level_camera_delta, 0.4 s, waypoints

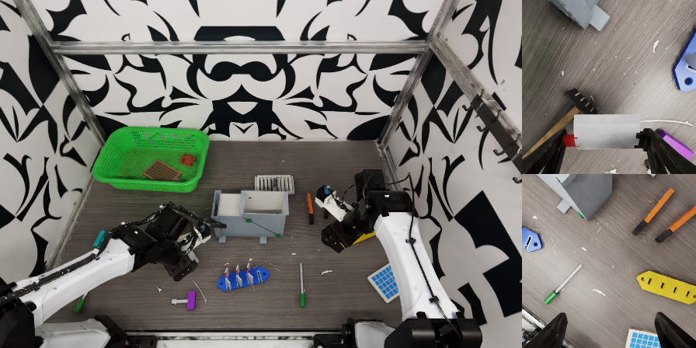R 206 709 361, -24 94 25, 75 1 66, 78. L -206 811 327, 19 95 26, 60 10 -79, 71. Camera 884, 1 79 62, 100 -1 0

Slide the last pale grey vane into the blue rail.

R529498512508523505501 L537478509523541494459
